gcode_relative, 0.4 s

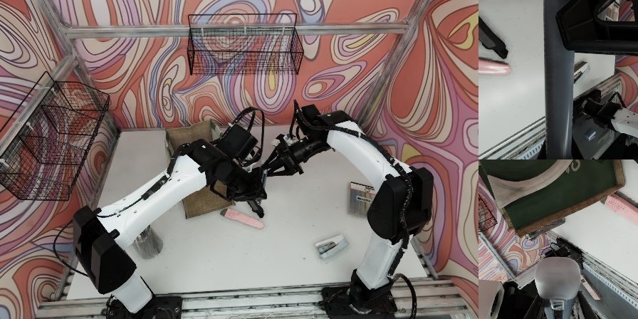R 314 -57 242, -17 84 -52, -24 -55 -80, 28. L 230 -31 238, 2 -58 -81, -14 -81 57, 14. Camera -110 46 827, 62 -3 -78, -5 -100 0

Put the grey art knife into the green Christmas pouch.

T1 G91 G1 X-0.9 Y-0.1 Z0.0 A-0.2 B0.7 C-0.9 S46.1
T2 G91 G1 X0.2 Y0.6 Z-0.9 A0.1 B-0.1 C-0.2 S6.5
